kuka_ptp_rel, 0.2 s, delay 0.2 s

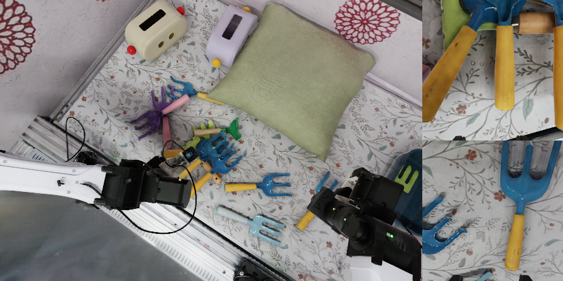R joints 6 82 66 -63 2 12, 278 -278 147, 20 -2 -98, -9 -100 0, 41. L joints -66 76 50 -56 -12 -44, 131 104 103, 27 -4 -96, -35 -93 -6, 36. Camera 159 -10 756, 17 11 -98, 53 -85 0

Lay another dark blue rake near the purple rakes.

R: PTP_REL {A1 10.70, A2 -0.99, A3 0.27, A4 -2.24, A5 0.75, A6 11.40}
R: GRIP(41.1)
L: PTP_REL {A1 -0.11, A2 0.06, A3 -0.08, A4 0.18, A5 -0.31, A6 -0.24}
L: GRIP(35.2)
